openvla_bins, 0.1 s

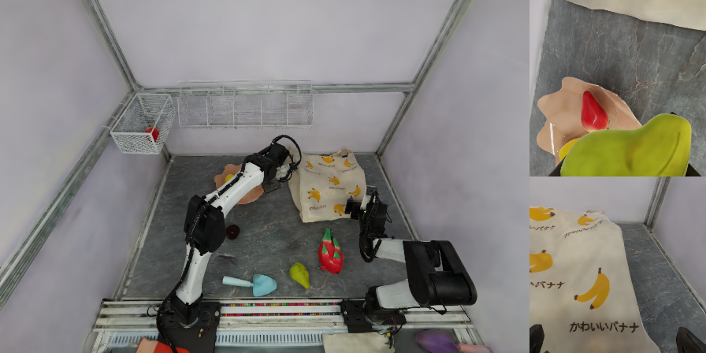R 402 97 906, 26 -51 82, 96 11 -24, 96. L 16 17 918, 3 17 99, 39 91 -17, 61. Camera 882, -1 -64 -77

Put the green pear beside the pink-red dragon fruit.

128 128 128 128 128 128 253 134 133 123 125 131 124 152
